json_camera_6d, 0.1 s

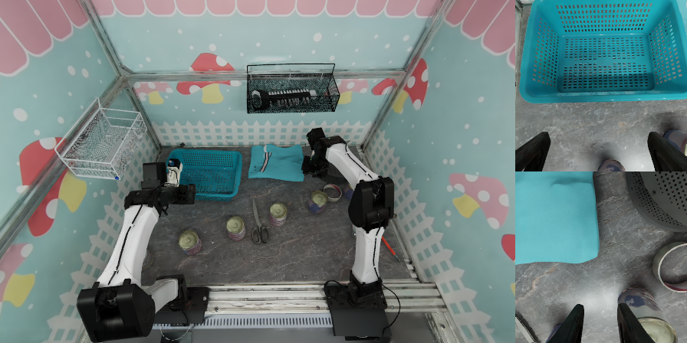R 228 12 947, -5 41 91, 96 27 -7, 29. L -280 73 794, 4 0 100, 100 7 -4, 93. Camera 881, 1 -62 -79
{"right": {"position": [0.228, 0.012, 0.947], "rotation": [0.270, -0.871, 0.411, 0.961, 0.266, -0.068], "gripper": 0.029}, "left": {"position": [-0.280, 0.073, 0.794], "rotation": [0.069, -0.998, -0.003, 0.997, 0.069, -0.045], "gripper": 0.093}}

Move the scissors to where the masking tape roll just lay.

{"right": {"position": [0.195, 0.004, 0.928], "rotation": [0.237, -0.864, 0.444, 0.970, 0.234, -0.063], "gripper": 0.030}, "left": {"position": [-0.280, 0.073, 0.794], "rotation": [0.069, -0.998, -0.003, 0.997, 0.069, -0.045], "gripper": 0.093}}
